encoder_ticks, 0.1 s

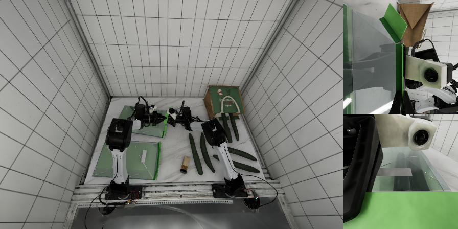R joints 25 146 93 36 -50 -14, 487 80 39, 20 96 -20, 98 -21 0, 19. L joints -9 123 69 24 64 -58, 453 77 97, 22 -95 -21, -2 -22 98, 1. Camera -137 67 909, 61 -4 -79, -2 -100 3
2338,3714,3109,2452,1476,1894,19,1943,3450,2838,2322,2781,1383,1

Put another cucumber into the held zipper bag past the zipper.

2371,3782,3200,2456,1516,1937,15,1941,3450,2838,2325,2788,1384,0
